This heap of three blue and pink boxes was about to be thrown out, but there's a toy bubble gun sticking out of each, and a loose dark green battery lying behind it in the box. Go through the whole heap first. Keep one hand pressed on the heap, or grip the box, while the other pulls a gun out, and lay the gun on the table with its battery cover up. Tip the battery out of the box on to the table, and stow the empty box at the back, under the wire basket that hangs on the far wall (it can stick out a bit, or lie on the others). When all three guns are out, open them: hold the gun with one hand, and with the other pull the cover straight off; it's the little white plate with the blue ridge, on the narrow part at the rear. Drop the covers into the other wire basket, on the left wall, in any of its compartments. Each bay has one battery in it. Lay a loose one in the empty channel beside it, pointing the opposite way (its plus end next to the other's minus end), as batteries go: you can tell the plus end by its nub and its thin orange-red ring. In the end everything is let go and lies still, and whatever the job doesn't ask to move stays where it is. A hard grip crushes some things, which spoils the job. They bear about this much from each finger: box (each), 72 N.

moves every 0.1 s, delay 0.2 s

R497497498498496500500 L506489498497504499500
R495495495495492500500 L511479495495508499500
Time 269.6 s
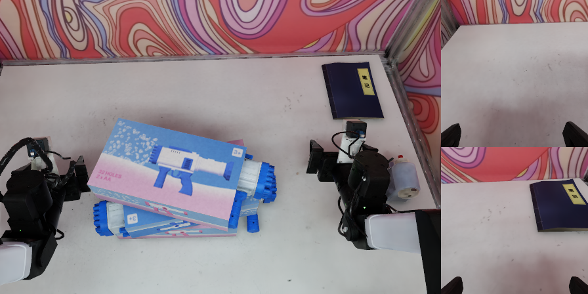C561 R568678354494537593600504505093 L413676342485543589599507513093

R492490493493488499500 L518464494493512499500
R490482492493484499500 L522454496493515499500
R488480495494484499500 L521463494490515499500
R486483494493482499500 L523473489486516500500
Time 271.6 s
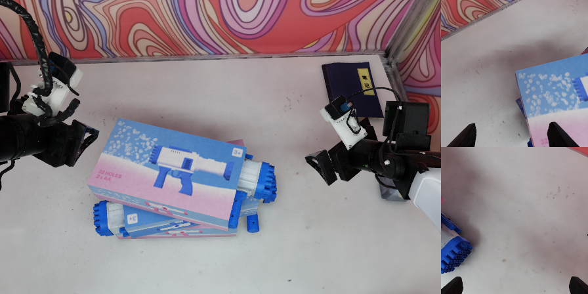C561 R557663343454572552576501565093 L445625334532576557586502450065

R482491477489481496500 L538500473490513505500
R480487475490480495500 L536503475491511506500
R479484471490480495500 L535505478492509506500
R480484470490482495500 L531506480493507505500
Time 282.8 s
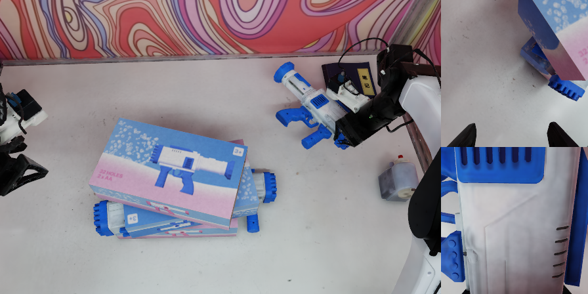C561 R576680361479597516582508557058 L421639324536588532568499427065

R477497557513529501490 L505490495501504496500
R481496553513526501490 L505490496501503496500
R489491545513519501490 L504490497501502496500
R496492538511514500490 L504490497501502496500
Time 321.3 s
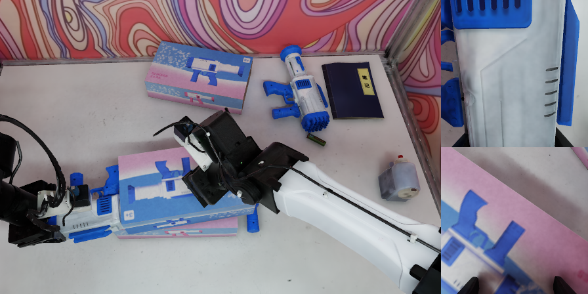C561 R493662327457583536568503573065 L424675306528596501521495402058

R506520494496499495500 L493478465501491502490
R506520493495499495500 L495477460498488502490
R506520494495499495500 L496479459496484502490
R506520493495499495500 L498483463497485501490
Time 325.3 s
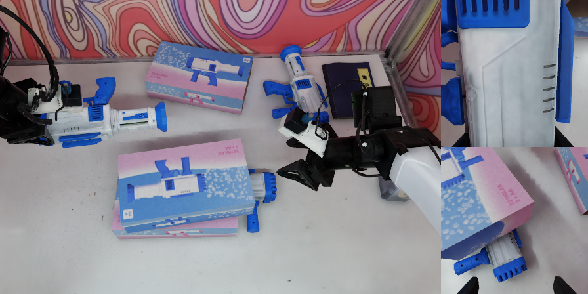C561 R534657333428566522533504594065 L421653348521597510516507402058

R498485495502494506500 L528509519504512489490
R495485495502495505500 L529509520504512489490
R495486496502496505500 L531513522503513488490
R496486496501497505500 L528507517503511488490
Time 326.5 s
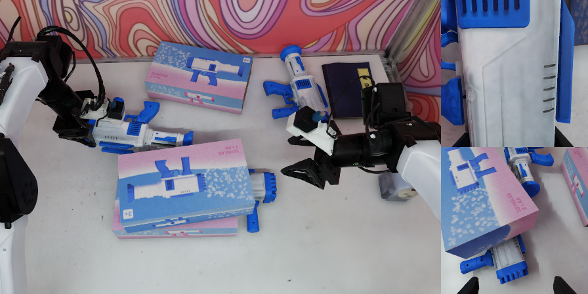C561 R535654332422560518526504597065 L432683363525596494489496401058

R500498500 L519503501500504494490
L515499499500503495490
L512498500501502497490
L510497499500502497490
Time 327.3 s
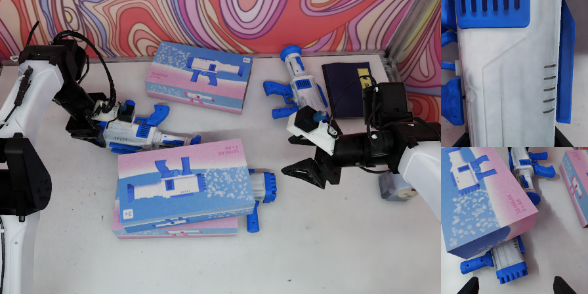C561 R535653332422560519526503597065 L437689366526596492483496401058

L508496498500501497490
L507499498500501497490
L506503497500501497490
L504505497
L502505497
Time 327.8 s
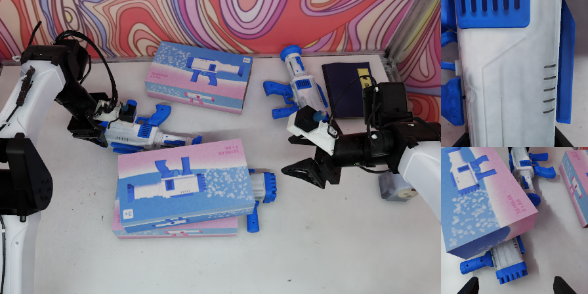C561 R535653332422560519526503597065 L438689366527596492483497402059

L500503498
L499503498
L498501499500500501528
L497500499500500501528
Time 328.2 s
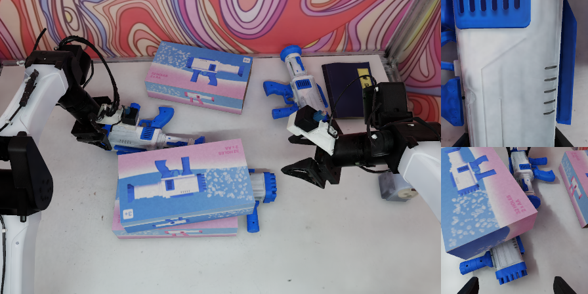C561 R535653332422560519526503597065 L439692366530595491483496402058

L497500499500500501525
L497500498
L496500498
L496500498
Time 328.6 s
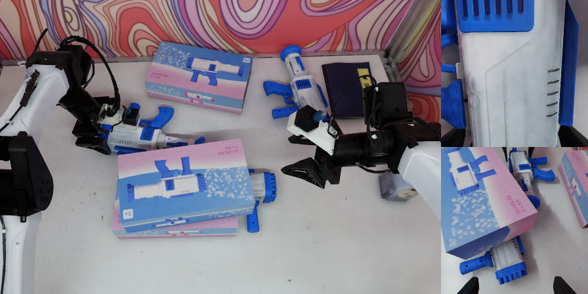C561 R535653332422560519526503596065 L440692366530595492482497402085

L496500497
L496500497
L497499498
L498497500
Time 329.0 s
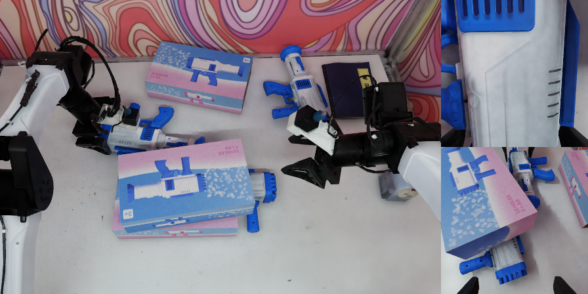C561 R535653332422560519526503596065 L440693366530595491482497402085

L498496501
L499496501
L499496501
L500496501
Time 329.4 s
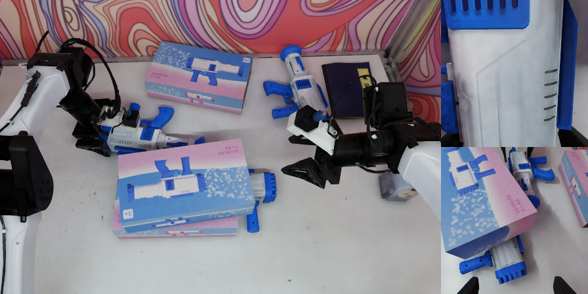C561 R535653332422560520526503596065 L440693365529595490482496402085

L500496501
L500496501
L500496501
L500496501
L500497501
L500498500
hold
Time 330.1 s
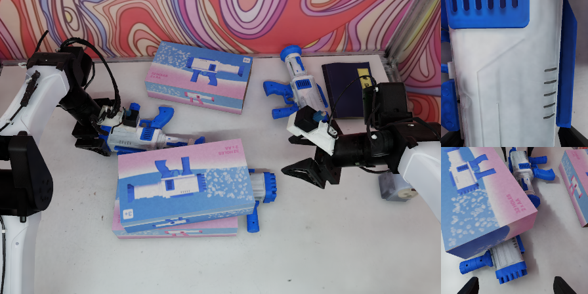C561 R535653332422560519526503596065 L439693365529595491482496402085

hold
hold
hold
hold
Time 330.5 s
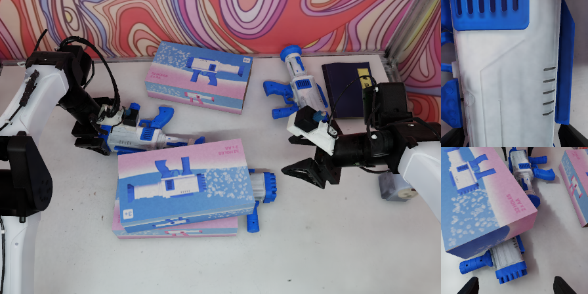C561 R535653332422560519526503596065 L439692365529595491482497402085

L494485499501500498500
L489469498502500496500
L483452494503500494500
L480439491504499491500
L489452475502497491500
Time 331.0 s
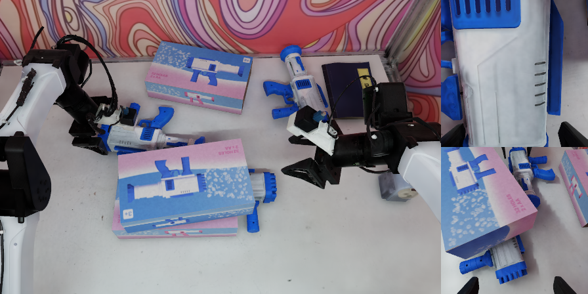C561 R535653332422560519526503596065 L438689365529595492481497402085

L500471462499496491500
L509489453497495492500
L511498474500496493500
L510503480502494493500
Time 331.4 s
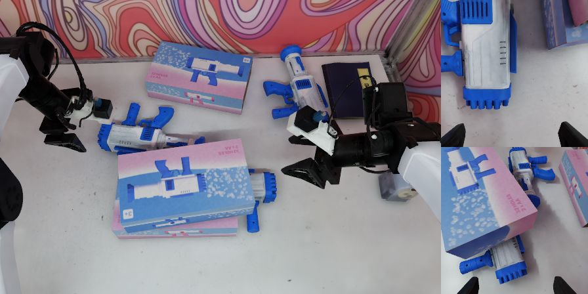C561 R535653332422560519526503596065 L432673355534594494485499401085

L510504478501493493500
L510504466499492493500
L509499479501493494500
L509497479502493494460
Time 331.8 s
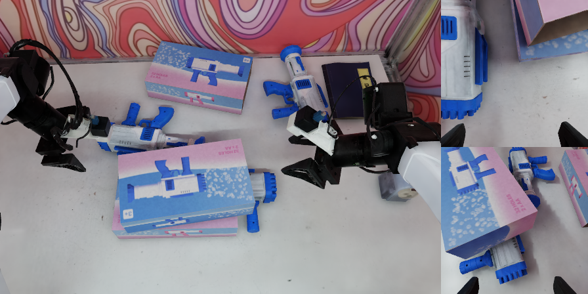C561 R535653332422560519526503596065 L434672343537593494488498401085

L510499476501492493460
L510503464498492493473
L509501476499493494494
L508499477500492493500
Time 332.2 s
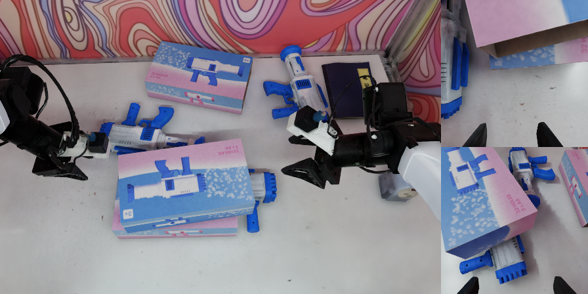C561 R535653332422560519526503596065 L436670333540592497493500400045

L508501473499492493500
L509503462497491492500
L507501474498492493500
L507500476499492493500
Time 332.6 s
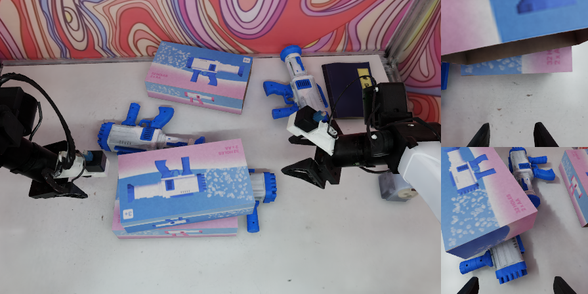C561 R535653332422560519526503596065 L437669322543591500499500400040

L508501472498492493500
L508503464496491492500
L507501474497493493500
L511505482497493493500
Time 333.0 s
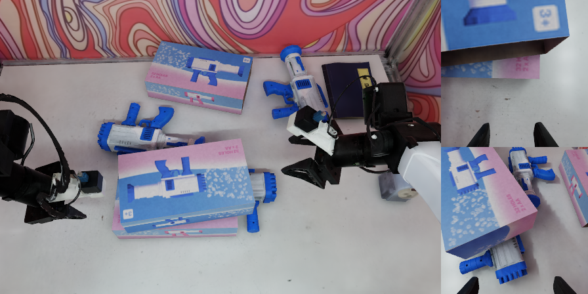C561 R535653332422560519526503596065 L439667311545589503504501400040

L515512485496494493500
L517516485495494494500
L516512489497495494500
L513508496498496495500
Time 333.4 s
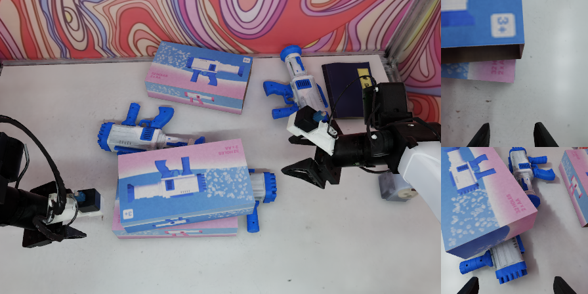C561 R535653332422560519526503596065 L440668303547588505510500400040

L512509501498497495500
L512510503498497495500
L513512503497498496500
L512512503497498496500
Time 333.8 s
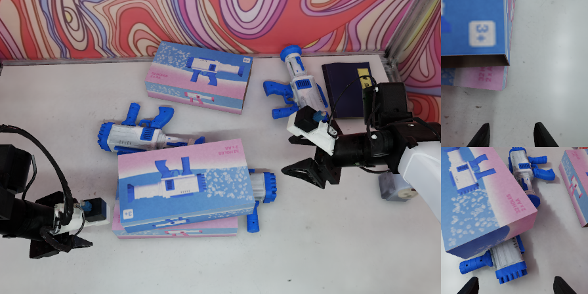C561 R535653332422560519526503596065 L442669300548588506512500401040

L512511504498498496500
L511512504498498496500
L509510504498498496500
L507508504498498496500
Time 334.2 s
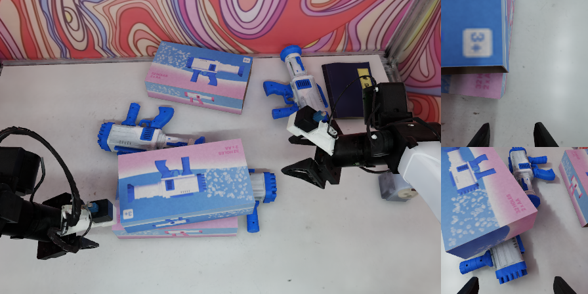C561 R535653332422560519526503596065 L445671300548587506512500401040

L506507504498499497500
L506507502497499497500
L506507501497499497500
L505507502497499497500
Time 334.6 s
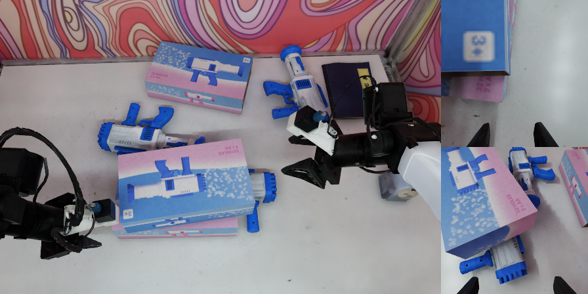C561 R535653332422560519526503596065 L446672301549587507513500401040

L504506501497499497500
L504504501498500498500
L502502500
hold
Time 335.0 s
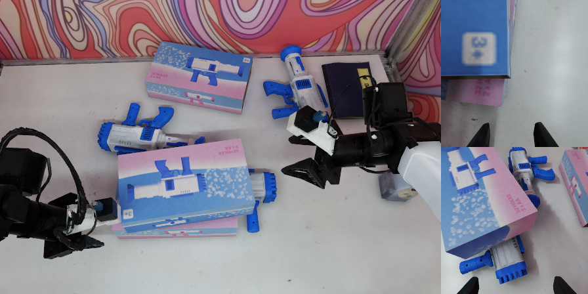C561 R535653332422560519526503596065 L446673301550587506514499401040

hold
hold
hold
L509504502
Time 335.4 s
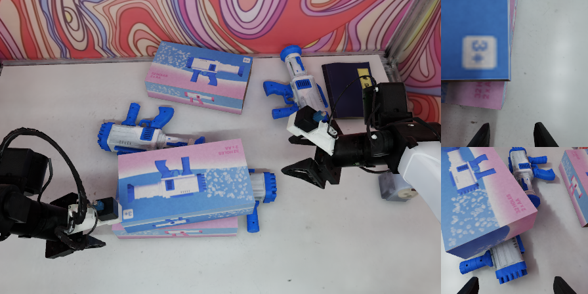C561 R535653332422560519526503596065 L447673301551586505514498401040

L516508503
L517508504
L514507506
L511504508
L511504508
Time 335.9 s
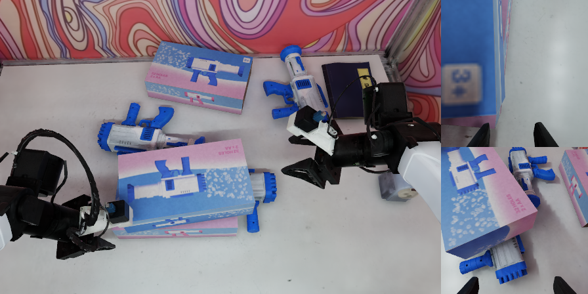C561 R535653332422560519526503596065 L452675301552586503511496401040

L508503506
L506503506
L505503506
L505504506
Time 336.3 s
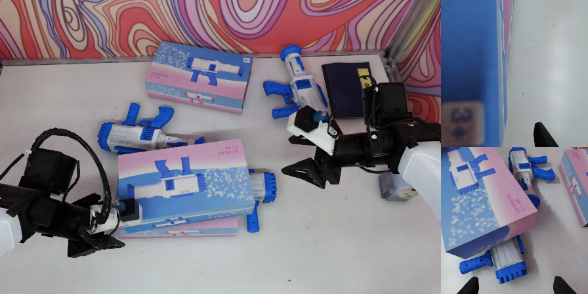C561 R535653332422560519526503596065 L456676302553585503512496401040

L505504506
L503504506501499503500
L500503506502499503500
L498502506502499503500
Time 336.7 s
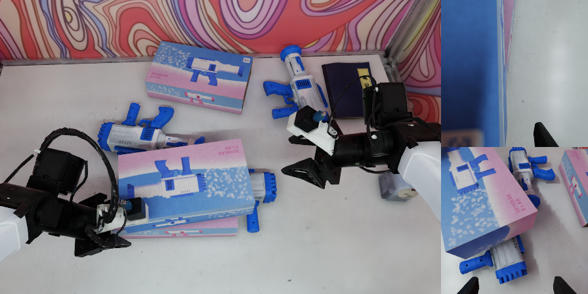C561 R535653332422560519526503596065 L459677302553585503512496401040

L497501506503498503500
L497501505503499503500
L497501505503499503500
L497500504502499502500
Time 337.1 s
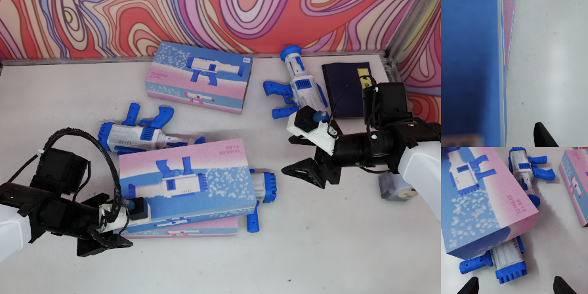C561 R535653332422560519526503596065 L459677302553585502512495401040

L498500503
L499499502
hold
hold
